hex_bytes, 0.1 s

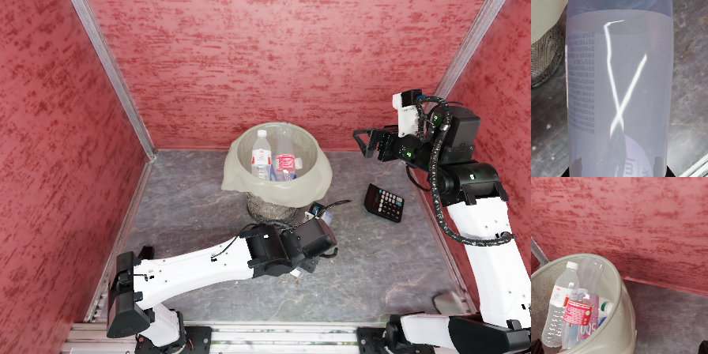R 260 431 488, -42 32 85, 91 18 37, 89. L 109 643 298, 39 77 50, 83 -5 -56, 43. Camera 880, 0 78 63, 100 0 0

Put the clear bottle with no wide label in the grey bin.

7F98187EB8057FE7F60008947BB7CC7FF8557E1FFF
